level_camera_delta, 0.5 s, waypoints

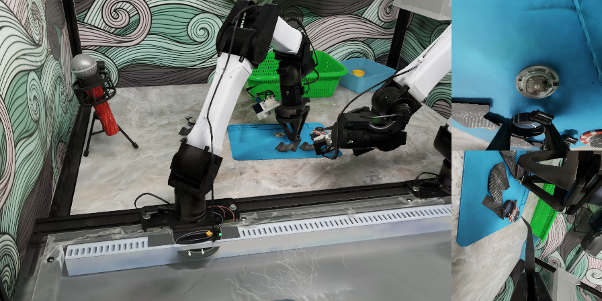R 306 462 904, -16 35 92, -35 -89 28, 8. L 202 531 996, 16 98 -12, 50 2 87, 36. Camera 557, 1 51 86, 100 -2 0

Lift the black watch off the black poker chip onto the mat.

R500500500500500500492 L501506502500500499496
